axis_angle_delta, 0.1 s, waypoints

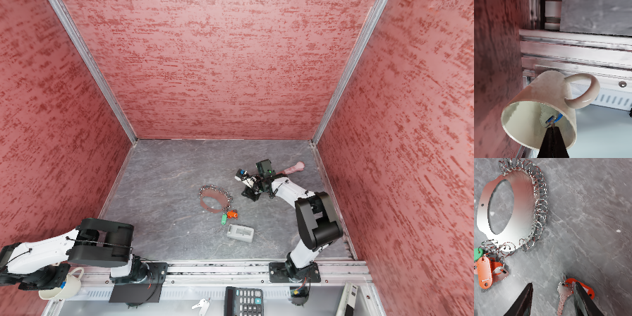R 333 -118 79, 26 53 -80, 88 -48 -3, 41. L -38 532 121, -6 19 -98, 7 -98 -20, 1. Camera -125 -58 894, 63 -2 -78, -1 -100 2

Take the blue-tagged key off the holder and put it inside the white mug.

right position: -1.1 -5.1 -1.7; rotation: 0.05 -0.77 0.64 25.8; gripper: 4.2
left position: -0.2 1.1 -1.6; rotation: 0.97 0.03 -0.26 3.5; gripper: 0.0
